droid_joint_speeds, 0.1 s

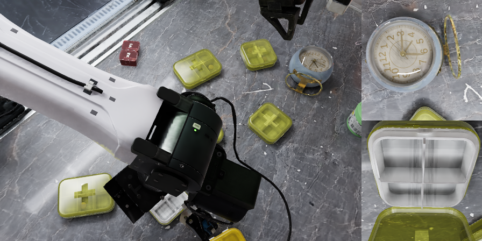R joints 22 131 111 -85 -7 25, 346 -143 73, -28 1 -96, -7 -100 1, 91. L joints -12 86 59 -37 -8 -15, 352 252 121, 45 3 -89, 8 -100 0, 49. Camera 484 -221 569, -31 34 -89, 74 67 0

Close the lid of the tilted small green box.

[0.00, 0.01, 0.03, -0.02, 0.00, 0.00, 0.01, 0.00, 0.00, 0.00, 0.00, 0.00, 0.00, 0.47]
